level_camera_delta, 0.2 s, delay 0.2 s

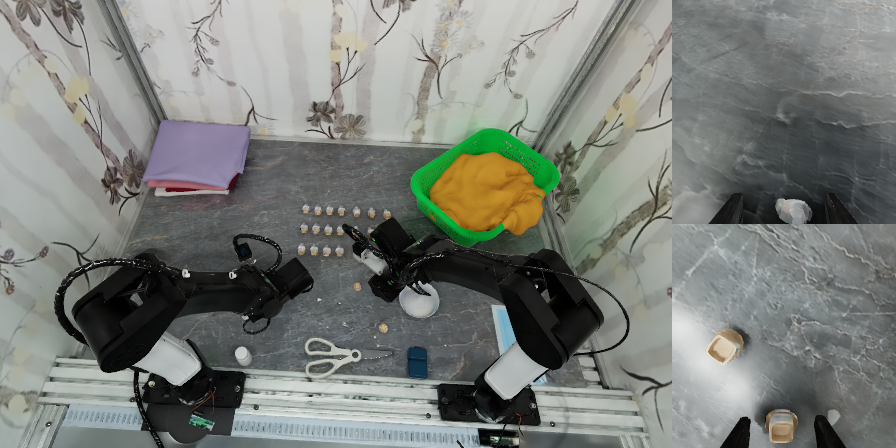R 126 853 398, -19 96 18, 67 -1 74, 39. L -179 857 398, -32 77 55, 88 2 48, 43. Camera 877, 1 83 56, 100 -2 0

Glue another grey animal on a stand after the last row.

R503507496500500500501 L505503500499501496501
